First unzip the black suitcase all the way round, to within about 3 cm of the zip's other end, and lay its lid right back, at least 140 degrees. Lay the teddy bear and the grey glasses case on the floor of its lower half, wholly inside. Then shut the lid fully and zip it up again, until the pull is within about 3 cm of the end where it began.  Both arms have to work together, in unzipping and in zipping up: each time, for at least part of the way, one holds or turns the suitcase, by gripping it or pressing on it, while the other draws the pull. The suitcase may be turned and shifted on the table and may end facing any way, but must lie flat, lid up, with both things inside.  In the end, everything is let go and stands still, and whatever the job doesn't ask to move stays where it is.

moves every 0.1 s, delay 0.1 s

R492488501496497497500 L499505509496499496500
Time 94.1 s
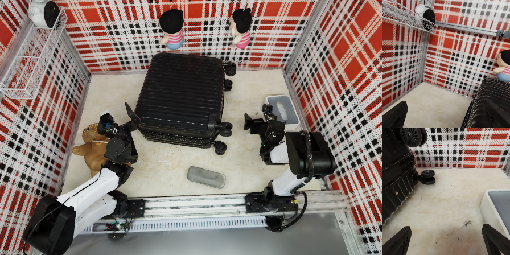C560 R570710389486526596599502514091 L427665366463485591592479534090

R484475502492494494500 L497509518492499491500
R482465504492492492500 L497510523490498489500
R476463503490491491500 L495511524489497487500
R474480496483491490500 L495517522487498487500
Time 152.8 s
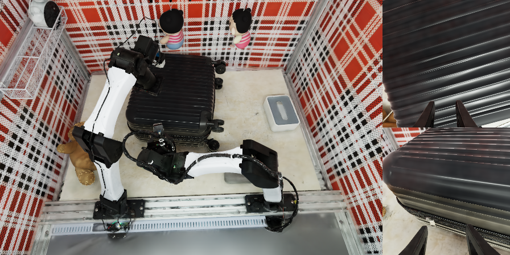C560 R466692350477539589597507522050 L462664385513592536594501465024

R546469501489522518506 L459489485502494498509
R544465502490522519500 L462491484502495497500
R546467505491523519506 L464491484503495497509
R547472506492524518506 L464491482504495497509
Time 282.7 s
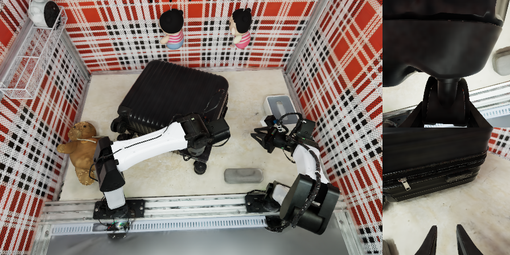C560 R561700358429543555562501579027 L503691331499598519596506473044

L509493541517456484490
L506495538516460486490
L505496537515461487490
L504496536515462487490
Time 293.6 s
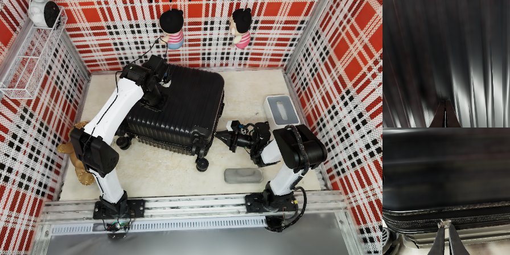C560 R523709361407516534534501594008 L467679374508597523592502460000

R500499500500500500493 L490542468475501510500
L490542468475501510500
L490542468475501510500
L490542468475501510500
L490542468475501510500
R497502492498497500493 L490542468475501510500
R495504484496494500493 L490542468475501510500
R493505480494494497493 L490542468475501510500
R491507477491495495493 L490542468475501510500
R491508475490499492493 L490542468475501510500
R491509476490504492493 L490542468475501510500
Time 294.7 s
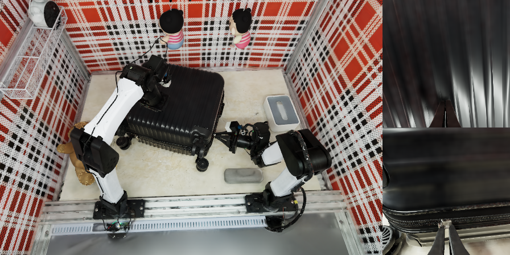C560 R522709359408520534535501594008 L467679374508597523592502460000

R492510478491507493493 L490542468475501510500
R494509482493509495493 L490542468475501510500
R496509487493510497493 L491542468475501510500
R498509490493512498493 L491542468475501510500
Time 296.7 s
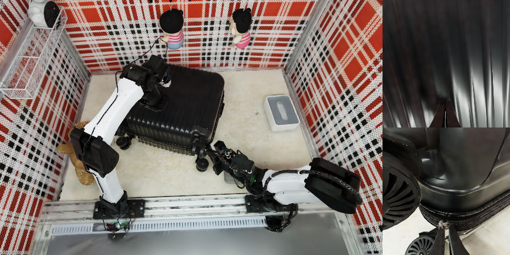C560 R513709342432529568571499571008 L467679374508597523592502460000

R513496508502524505493 L490542468475501510500
R512496510502524505493 L490542468475501510500
R509497510504524506493 L490542468475501510500
R506496510505523507493 L490542468475501510500
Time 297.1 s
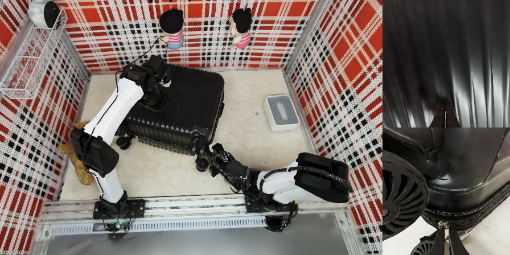C560 R512709341441527577579499561008 L467679374508597523592502460000

R504496508506523508493 L490542468475501510500
R503496506505522507493 L490542468475501510500
R502495504506523507493 L490542468475501510500
R501496504506523506493 L490542468475501510500
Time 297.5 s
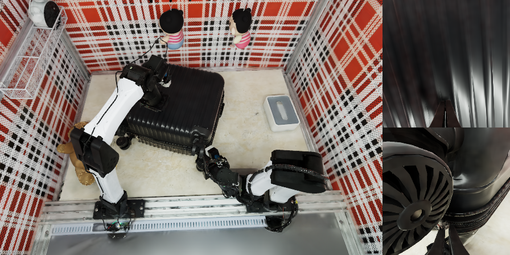C560 R508709340451521585586499551008 L467679374508597523592502460000

R500496506508525505493 L490542468475501510500
R499496508509526505493 L490542468475501510500
R496496509509524504493 L490542468475501510500
R494496510508521504493 L490543468475501510500
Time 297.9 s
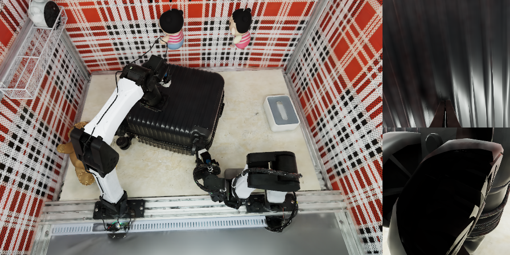C560 R502709340464513592593499537008 L467679374508597523592502460000

R498497510506517503493 L490542468475501510500
R498496507506511503493 L490542468475501510500
R497496507505506502493 L490542468475501510500
R499496506505504502493 L490542468475501510500
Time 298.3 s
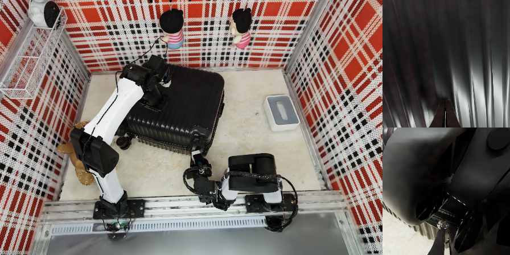C560 R498709341473507596596499527008 L467679374508597523592502460000

R500496506504504500493 L490542468475501510500
R500497507504505499493 L490542468475501510500
R499497508504505498493 L491543468475501510500
R497498508503505498493 L490543468475501510500
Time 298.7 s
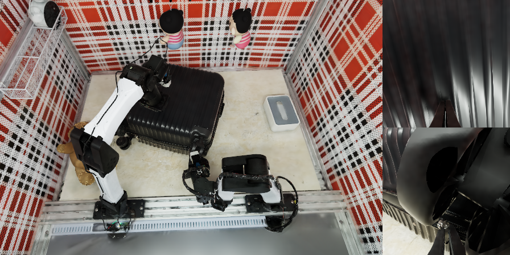C560 R496709341475505597597499525008 L467679374508597523592502460000

R496498509503505498493 L490542468475501510500
R494499509502506498493 L490543468475501510500
R493499508502505498493 L490542468475501510500
R494499508501503498493 L490542468475501510500
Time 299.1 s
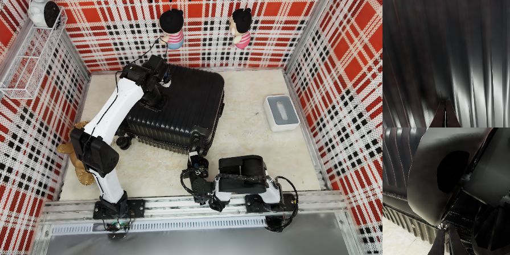C560 R496709341479503598598499521008 L467679374508597523592502460000

R494499507 L490542468475501510500
R494499505 L490542468475501510500
R494499504 L490542468475501510500
R500500500500500500493 L490542468475501510500
L490542468475501510500
L490542468475501510500
L490542468475501510500
L491542468475501510500
L490542468475501510500
L490542468475501510500
L490542468475501510500
L490542468475501510500
L490542468475501510500
L490542468475501510500
L490542468475501510500
R500500500500500500514 L490542468475501510500
R500500500500500500511 L490542468475501510500
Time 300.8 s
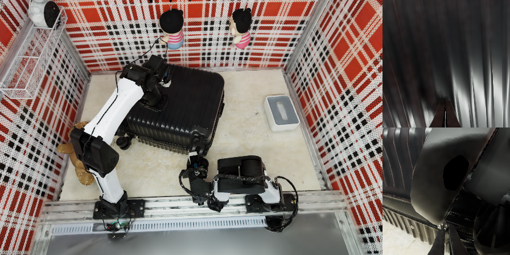C560 R496709341482503598598499518009 L467679374508597523592502460000

R500500500500500500508 L490542468475501510500
L490542468475501510500
L490542468475501510500
L490542468475501510500
R502500498500501500512 L490542468475501510500
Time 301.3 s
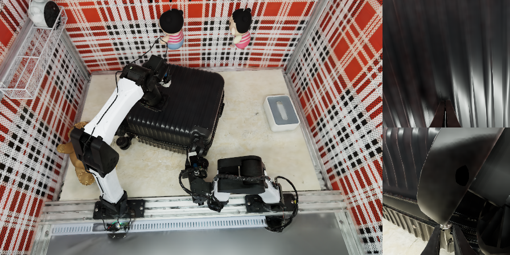C560 R496709341480503598598499520018 L467679374508597523592502460000

R502500495500501500512 L490542468475501510500
R505499489500498499507 L493532476482501507500
R508498484500496498500 L495521485488500505500
R510496480500494498500 L498511493494499502500
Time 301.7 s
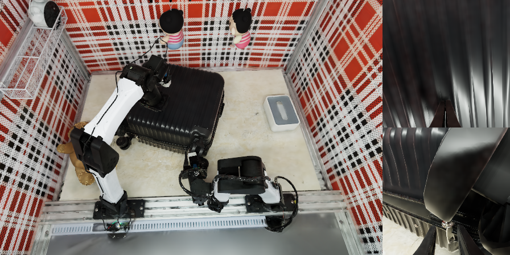C560 R496709340479503598598498521029 L467679374508597523592502460000

R508495478501491498500 L500503500499498500500
R490498482496492500510 L501495499
R473503486492493500510 L500487499500499499500
R459507489488493501506 L500479499
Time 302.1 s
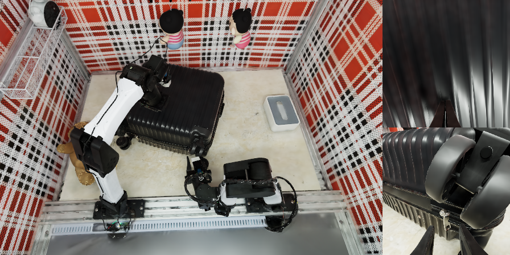C560 R496707335473504596596499527036 L466679374507597522592502460000

R450500492482494500509 L498462497507499496518
R450495494478494497508 L496449495512499493518
R463487498476496496510 L481460491509500491518
R476483501476498495507 L467467488506502488505
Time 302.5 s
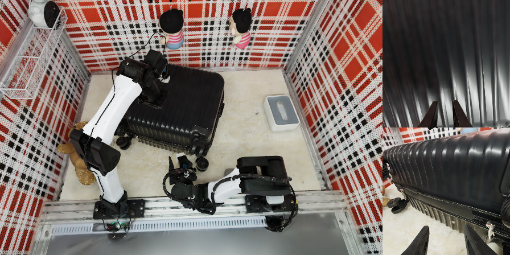C560 R479700333466515593594512532047 L466672374509596526592502460018

R488485502476499493500 L458477487503503487500
R502488504477501492506 L461485485502506485505
R512493502478502491505 L469489483503510484505
R517494501479502491500 L474488483505511483500
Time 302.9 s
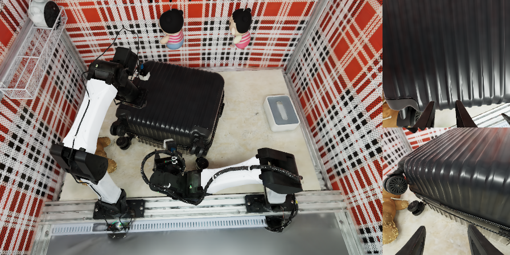C560 R471689334465533588593522529056 L450667371516595527593494464025

R521490500479503493505 L476483481510512481506
R525486500478504494505 L477480480514512480506
R525488499481504495500 L485481482515511482500
R531489497479506495500 L487479482519511483505
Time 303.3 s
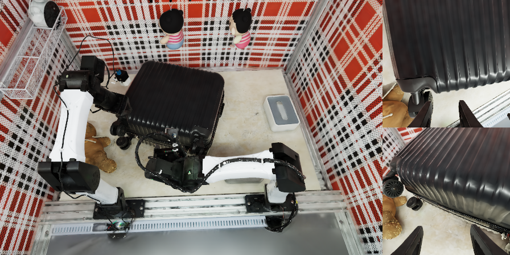C560 R473682336468550581594525522061 L437667364530591529591482462031

R536492495477507494500 L489478481523512483505
R540494493474508494508 L486478479526510484506
R544495492473509495508 L489475480529509485500
R545503488473510494508 L495474482531509488506
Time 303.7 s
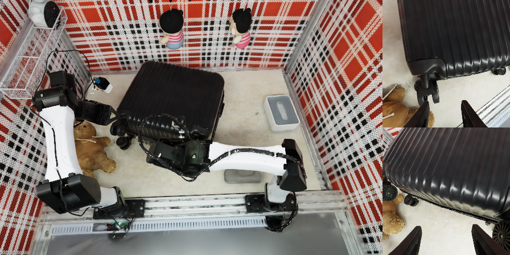C560 R480676337474566571595528509067 L428665356542581541587476457038

R544508484472511493500 L497475484532508490500
R542513481472511492505 L498475486533507493505
R540515480472511492500 L499475487534506495500
R538519479473512492505 L500474489534505497505
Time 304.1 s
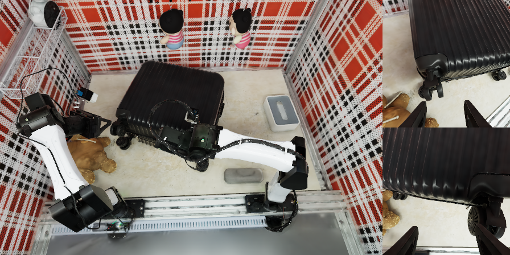C560 R490675336482582555596527492074 L422663350547566559586480453044

R535521478473512492500 L500474489534504499500
R527526483478510492500 L504477494527504500500
R519528489483507492500 L507479498520505500500
R513528493488505492500 L510482501514506500500
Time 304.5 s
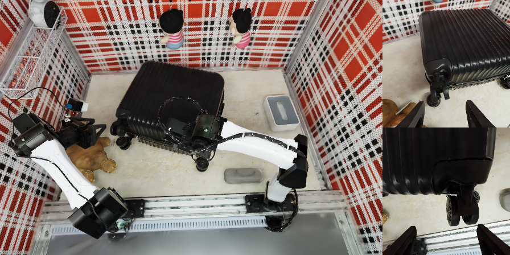C560 R498679333490592537595520476078 L420660346546552573587492451048

R510530495491503491500 L508485502511505499500
R508528496493501491500 L507487501509504498500
R506526498495501492500 L507488501508503498500
R505524499496500492500 L506490500506502498500
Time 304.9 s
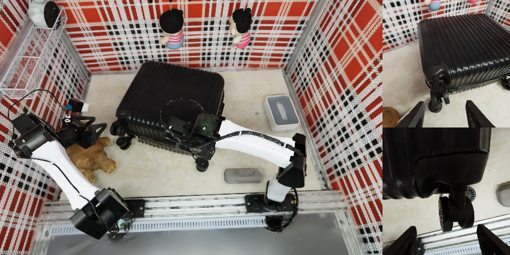C560 R500684332493595531595516472078 L421658346548547574585495448048

R505522500497500493500 L504492500504501499500
R505523500497500493500 L502495500
R506523500497500492500 L500498500
R506520499497500493500
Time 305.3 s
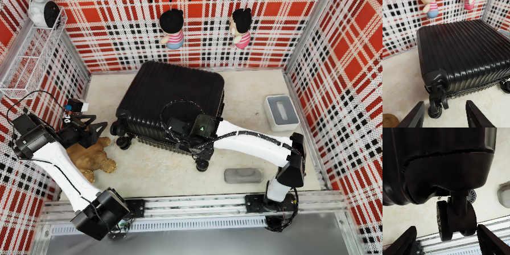C560 R500687333494595530595515471078 L422656346550543575584497446048

R505517498497499493500
R506515497497499493500
R506513497497499493500
R507513497497499493500
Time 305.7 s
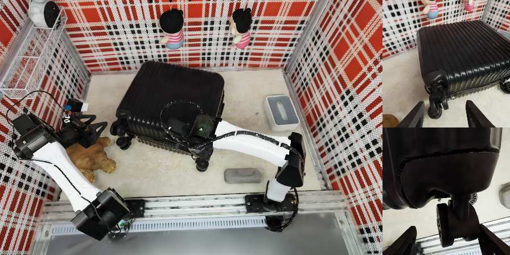C560 R499688333494595530594515471078 L422656346550543575584497446048

R507513497497499492500
R507512497498499493500
R507509497498499494500
R505504497499499497500
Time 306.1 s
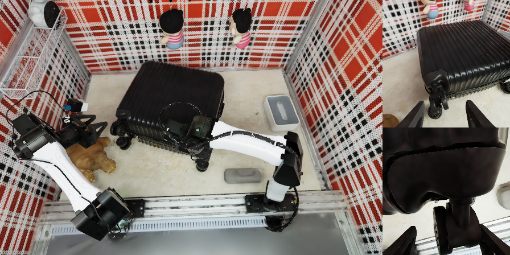C560 R500691333498596528595510471078 L422656346550543576584497447048

R503500498
hold
hold
hold
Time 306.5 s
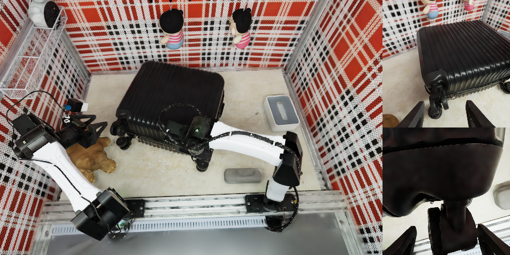C560 R501692333500596528596508472078 L422656347549543576584497447048

hold
hold
R500498501
R500498501
R500498500
R500498500
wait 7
R500498500500500500460
R500498500500500500460
R499499500500500500460
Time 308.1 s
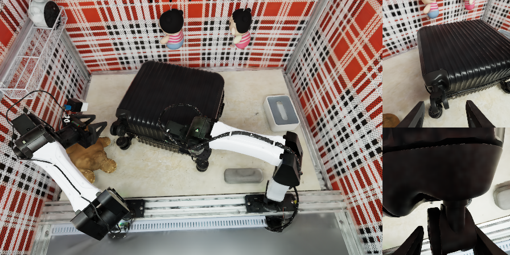C560 R502692333501596527596507471054 L422656347549543575585497447048

R495500502501500501460
R495500502501500501460
R496500502501500501460
R496500502
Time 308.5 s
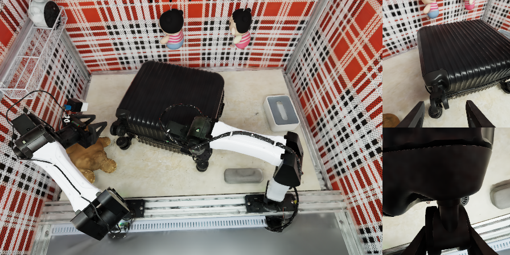C560 R502692332502596527596507471047 L422656347549543575585497447048

R496500502
R496500502
R496500503
R496500503
R496500502
R496500502
R496500502
R496500503
R496500502
R496500502
R496500502
R497500503
R497500502
R502500501500494498490
R507500499500487494490
R512499498500481490490
R517499496499474486490
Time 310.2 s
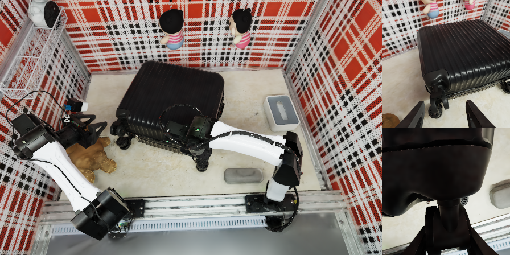C560 R502692332502596527596506472047 L422656347549543576585497447048

R527499502500469488490
R536498508501465490490
R543498513502461491490
R545497516502458491490
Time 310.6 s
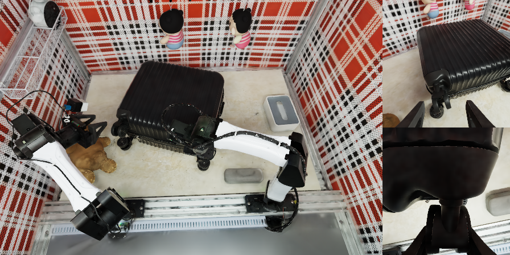C560 R506692334500596528599505484045 L422656347549543575585497447048

R542498518503457492490
R537499518503455493490
R532501519504453493490
R527502520504451494490
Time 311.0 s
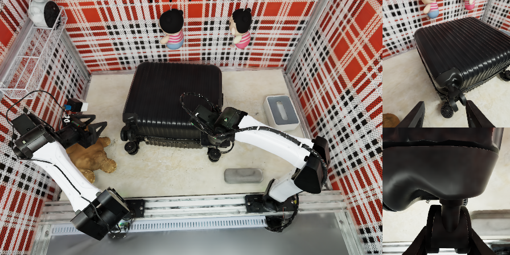C560 R518692344494595529600506502045 L422656347549543576585497447048

R523501520504450494490
R519502520504448494490
R514504520504447495490
R510505521504445495490
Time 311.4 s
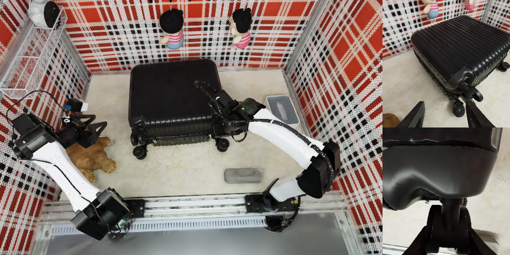C560 R529692356489595530597504522045 L422656347549543576585497447048

R506507522504444496490
R506508530505437495490
R505508533505436494490
R502507535504433494490
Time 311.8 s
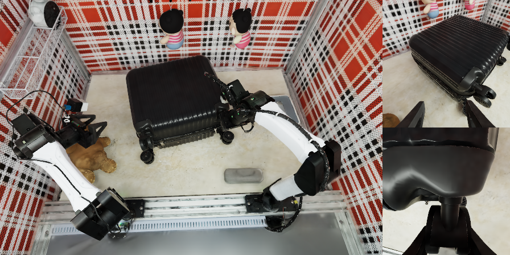C560 R534692364486595529594504534045 L422656347549543576585497447048

R501510542504428495490
R497513539503429496490
R490512535501429498490
R487511531499429499490
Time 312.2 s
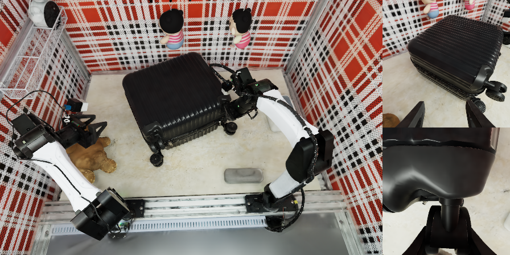C560 R541692377485595527585498553045 L422656347549543576585497447048

R483512532498430500490
R480514531498431501490
R477511530497432501490
R472510535498426501490
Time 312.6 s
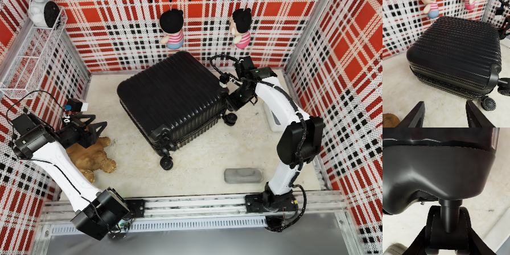C560 R543692390483595524572496569045 L422656347549543576585497447048

R468508527499429502490
R463507531499422502490
R458507518502427504490
R451504511503425506490
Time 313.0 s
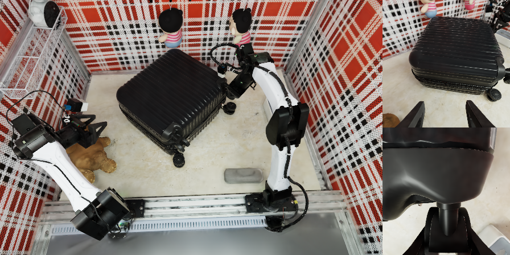C560 R544692404483596523562492578044 L422656347549543576585497447048

R450507514506425505490
R447509499507430507490
R444510490508434508490
R441512489509437508490
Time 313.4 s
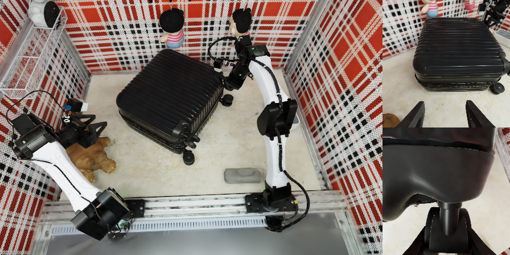C560 R542692418480594527543484589045 L422656347549543576585497447048

R439514488509439508490
R438515488510441508490
R437515487510444508490
R437515485509446507490
